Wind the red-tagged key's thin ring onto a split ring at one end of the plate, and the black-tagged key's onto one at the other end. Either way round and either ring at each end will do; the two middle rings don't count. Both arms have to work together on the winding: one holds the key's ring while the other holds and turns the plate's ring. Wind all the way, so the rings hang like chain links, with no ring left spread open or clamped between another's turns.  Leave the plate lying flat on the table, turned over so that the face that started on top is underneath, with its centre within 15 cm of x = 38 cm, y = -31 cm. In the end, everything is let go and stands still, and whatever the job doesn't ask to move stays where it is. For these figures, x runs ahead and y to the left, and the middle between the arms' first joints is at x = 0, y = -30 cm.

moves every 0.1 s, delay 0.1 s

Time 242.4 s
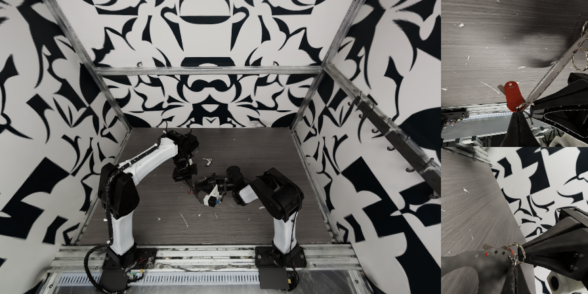C552 R471674325401510496490409539002 L468673325518593467598486515001

L499494502
R499501498 L499494502
R499501498 L499495502
R499501498 L499495502
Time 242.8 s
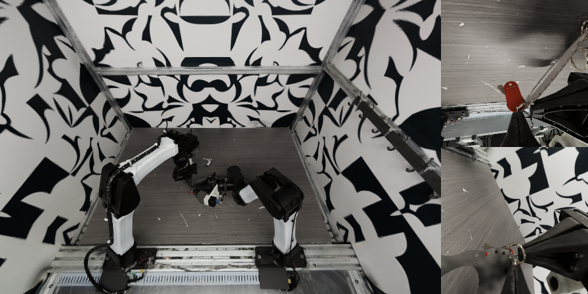C552 R472674325400509496490408538002 L468673325518592466598486515001

R499502498 L499495502
R499502498 L499495502
R499502498 L499496501
R500502498 L500497501
R500502498 L500497501
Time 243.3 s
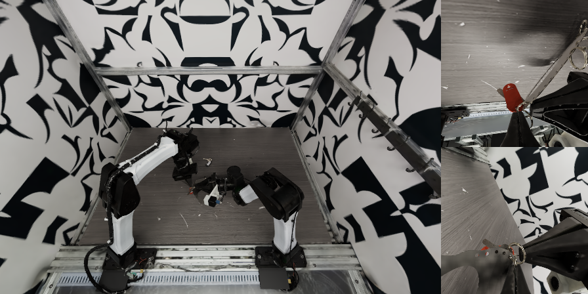C552 R471673325400509496490408538002 L468672325518592466598486515001

R500502498 L500497501
R500502498 L500497501
R500502498 L500498501
R500502498 L500498501
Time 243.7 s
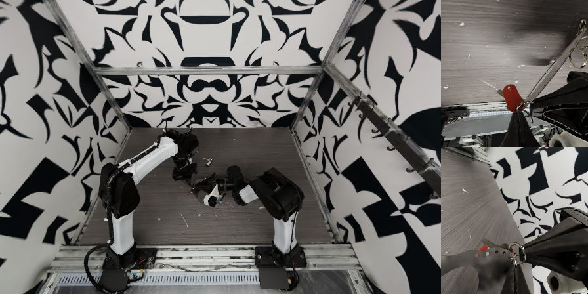C552 R471673325400509496490408538002 L468672325518592466598486515001

R500502498
R500502498
R500502498
R500502498
R500502499
R501506497497499499499 L501496504506499499499
R501509495496499498499 L501494505511499498499
R502512494494498497499 L501492507514498498499
